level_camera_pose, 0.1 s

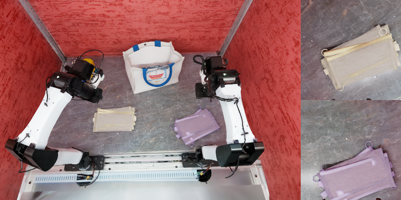R 244 683 390, -1 96 29, 100 0 3, 47. L -256 680 375, 11 95 28, 94 -1 -35, 31. Camera 934, -1 88 47, 100 1 0
R561671348499596529600500503047 L436670344511595528594499465031

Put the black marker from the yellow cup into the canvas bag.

R561671348499596529600500503048 L435670343510596527595499468032
